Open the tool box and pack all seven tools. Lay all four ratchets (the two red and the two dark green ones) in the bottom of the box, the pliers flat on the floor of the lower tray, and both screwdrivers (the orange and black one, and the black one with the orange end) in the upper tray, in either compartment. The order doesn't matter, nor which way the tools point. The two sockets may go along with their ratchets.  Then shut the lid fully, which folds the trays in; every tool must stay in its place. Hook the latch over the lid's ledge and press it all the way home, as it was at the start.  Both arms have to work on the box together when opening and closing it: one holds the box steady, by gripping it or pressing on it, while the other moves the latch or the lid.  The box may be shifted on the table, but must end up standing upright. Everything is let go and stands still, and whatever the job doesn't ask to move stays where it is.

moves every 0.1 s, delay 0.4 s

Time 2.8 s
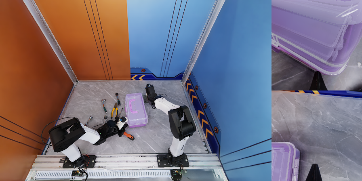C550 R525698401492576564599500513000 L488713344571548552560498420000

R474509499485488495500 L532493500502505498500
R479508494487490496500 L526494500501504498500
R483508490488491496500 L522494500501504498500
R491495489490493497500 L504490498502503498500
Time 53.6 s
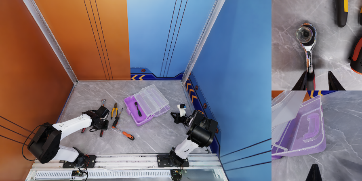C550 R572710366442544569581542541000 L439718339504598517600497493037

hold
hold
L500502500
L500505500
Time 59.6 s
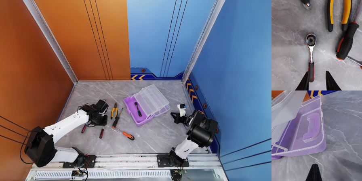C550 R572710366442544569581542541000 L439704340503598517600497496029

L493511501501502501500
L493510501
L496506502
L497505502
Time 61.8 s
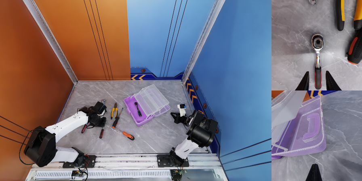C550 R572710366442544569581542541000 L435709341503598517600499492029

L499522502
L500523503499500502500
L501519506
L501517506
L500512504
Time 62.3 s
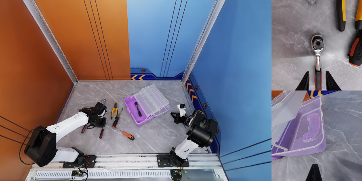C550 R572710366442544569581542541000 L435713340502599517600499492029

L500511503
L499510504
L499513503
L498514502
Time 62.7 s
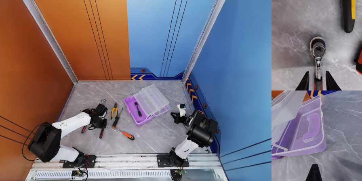C550 R572710366442544569581542541000 L435717341502599517600499492029

L498514502
L498510502
L498507501
L499505501
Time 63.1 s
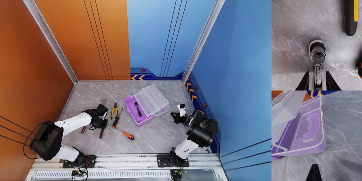C550 R572710366442544569581542541000 L436720342503598517600499492029

L498505500
L498505499
L498505499
L497505498
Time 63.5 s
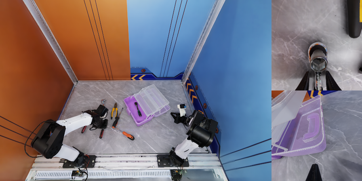C550 R572710366442544569581542541000 L436721343503598518600499492029

L497505498
L497505498
L497505498
L498505499
L498504499
L498503499
L498503499
L498503499
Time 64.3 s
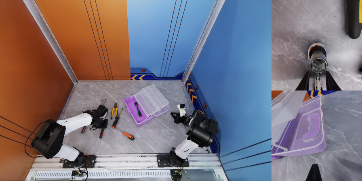C550 R572710366442544569581542541000 L436721343503598518600499492029

L498503499
L498503499
L498503499
L498503500
L498503499
L498502499
L498502500
L498503499
L498503499
L498503499
L498502499499499501471
L498502499499499501471
L500502499498500500489
L500502499498500500492
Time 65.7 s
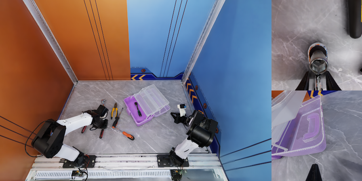C550 R572710366442544569581542541000 L436721343503598518600499492029

L500502499498500500492
L499502499498500500492
L500498498
L500493498
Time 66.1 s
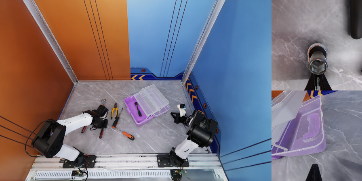C550 R572710366442544569581542541000 L435722343502598518600500492010

L500487497
L500481497
L501481498
L502482502
L503484504502499498492
L504485506503499498492
L505485507504500498492
L506485508504500497492
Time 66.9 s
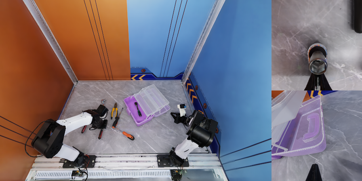C550 R572710366442544569581542541000 L434720341500599514600501492010

L506485508504499497492
L506485508504499497492
L506485508504499497492
L506485508504499497492
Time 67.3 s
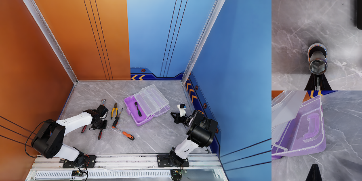C550 R572710366442544569581542541000 L434721340499599513600502492010

L506485508504499497492
L505487508504500498492
L503492504
L501497501
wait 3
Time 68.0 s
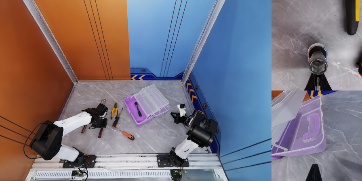C550 R572710366442544569581542541000 L435717342501599517600500492010

hold
L503489500
L505479500500499499492
L510468501500497498492
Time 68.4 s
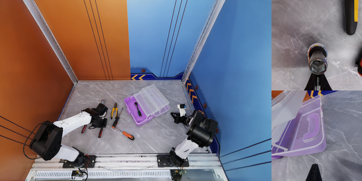C550 R572710366442544569581542541000 L435717342501599516600500492010

L513463501500496497492
L526462504500492495491
L536463507499488493492
L547466511499485491492
L551472514498482490492
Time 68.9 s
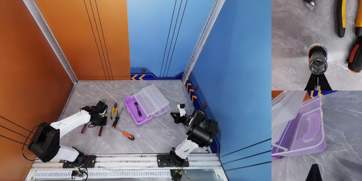C550 R572710366442544569581542541000 L438708345503598519600498494010

L547483512496482491492
L543489511496484491492
L539492511497485491492
L540495512497486491492
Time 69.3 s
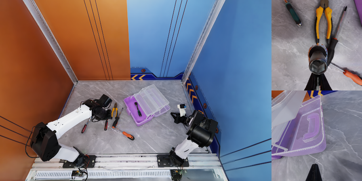C550 R572710366442544569581542541000 L452693350509597525599490505010

L543497513497487491492
L545499515498487491492
L546503515498488491492
L546505515498488491492
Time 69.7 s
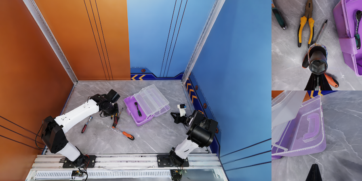C550 R572710366442544569581542541000 L464688355513596526596481519010

L547506517498488491492
L547510518499489491492
L547513519499490490492
L544515517499491491492
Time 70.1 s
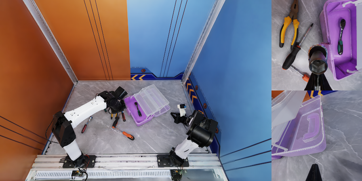C550 R572710366442544569581542541000 L477686361517594528592474530010

L539524516498493492492
L535532514497496492492
L526531510497499493492
L526535509496502494491
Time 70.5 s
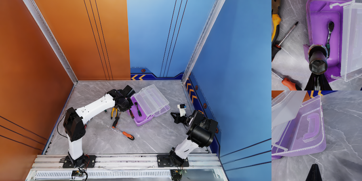C550 R572710366442544569581542541000 L490689366521593529586468540010

L525535509496504494492
L522530508496503494492
L521528508496505495492
L522521508497506494492
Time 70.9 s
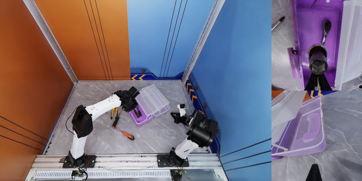C550 R572710366442544569581542541000 L496697369523593528583467544010

L522519510498506494492
L517517508498506495492
L513517507498506496492
L510516506498505496491
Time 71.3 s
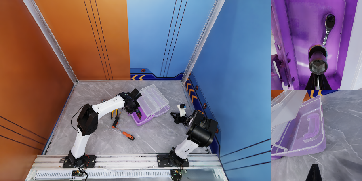C550 R572710366442544569581542541000 L501705370525594522584467544010

L510515506499505496492
L510516506499505496492
L510516505498505497492
L509517505498505497492
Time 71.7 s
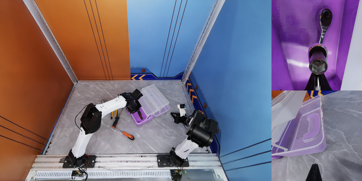C550 R572710366442544569581542541000 L504709371528594520584466542010

L508515505498505497492
L507512504499504497492
L507509504499503497492
L507507504500503497492
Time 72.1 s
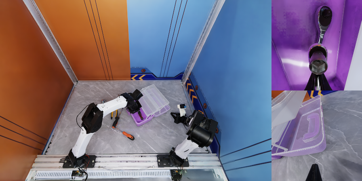C550 R572710366442544569581542541000 L505711372529594518585466540010

L506508504500503497492
L506508503499503497492
L505508503499503497491
L505509503499502498492
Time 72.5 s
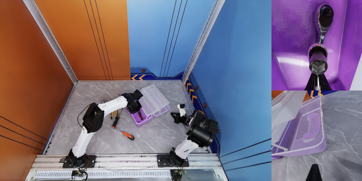C550 R572710366442544569581542541000 L505712372530594517585466539010

L505509503499502498492
L505509503499502498492
L505509503499502498492
L504508503499502498492
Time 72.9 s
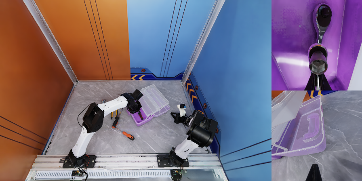C550 R572710366442544569581542541000 L506712373530594517585465539010

L504508503499502498491
L504508502
L504505502
L504505502
L504505502
L504505502
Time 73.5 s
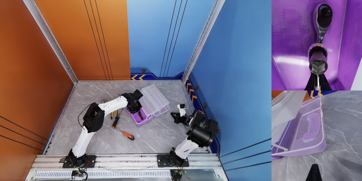C550 R572710366442544569581542541000 L506713373530594516585466539010

L504505502
L504505502
L503504502
L502502502
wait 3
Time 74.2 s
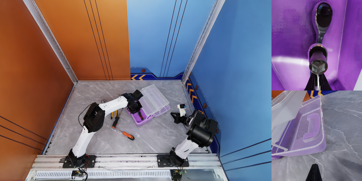C550 R572710366442544569581542541000 L506715373531594516586465538010

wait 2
R494489495498499493540 L500500500500500500514
R487477489496498486540 L500500500500500500512
R488476489496498486532 L500500500500500500510
R484475484494498483508 L490485495503496502500
R484481480490499482500 L482469490505492503500
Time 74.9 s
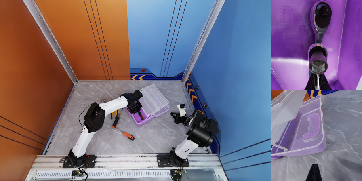C550 R572709365442544568581542541015 L507715373532593516586464538011

R478474478489499478500 L475450486507490504500
R476465480489499475500 L472432485509489504500
R469465484488502476500 L468426484510491505500
R463468487486505478500 L462433479508494507500
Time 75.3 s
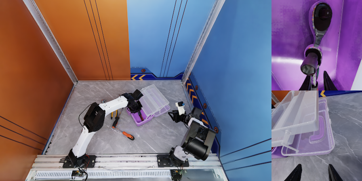C550 R567699362448554566585529543046 L506714373532593517585464539022

R464479492486510484500 L453461477504498510500
R472486499487514489500 L447484477501501511500
R479490505490518492500 L442501477499505513500
R492493507494517495500 L455506484499504511500
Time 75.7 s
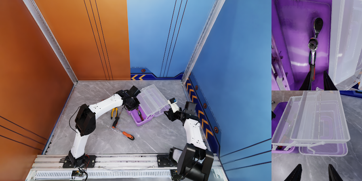C550 R553685357457568560586509551046 L500692371531591529582459541022

R489491512496516496500 L457503487500505509500
R483488515498515498500 L458501485501507508500
R471483519499514498500 L450501482501508509500
R480484517501512499500 L462497487502506506500
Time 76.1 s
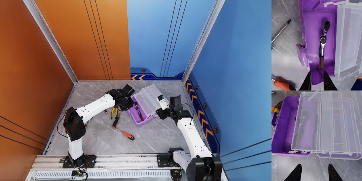C550 R539681356466578553588506547046 L487688366525593528586465539022

R482485518501513499500 L463498487501507506500
R479487518501514499500 L461502484500508507500
R468486520500513499500 L453506481499509508500
R476487517502511500500 L464503483499507506500
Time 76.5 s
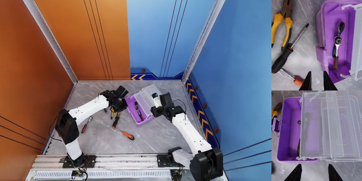C550 R530679358471581551591507541046 L475688363521594527589470534022

R479489518502513500500 L465503482499508505500
R477491518502513500500 L463506481499509506500
R466490521502513500500 L454510478498509507500
R474491517502510500500 L465507483499507506500
